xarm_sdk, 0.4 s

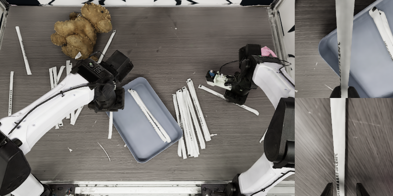R 336 -335 24, -1 0 -100, 89 -46 -1, 27. L 273 88 105, 0 -1 -100, 0 -100 1, 7. Camera 52 -29 843, 32 0 -95, 0 -100 0
right.set_servo_cartesian([335.6, -334.9, 24.0, -179.7, 0.0, 62.6])
right.set_gripper_position(273)
left.set_servo_cartesian([272.5, 87.6, 104.9, 179.6, -0.3, -0.1])
left.set_gripper_position(73)

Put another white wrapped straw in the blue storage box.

right.set_servo_cartesian([329.5, -333.9, 12.8, -178.9, 0.3, 62.2])
right.set_gripper_position(274)
left.set_servo_cartesian([256.6, 32.3, 109.3, 180.3, 1.1, 17.8])
left.set_gripper_position(64)
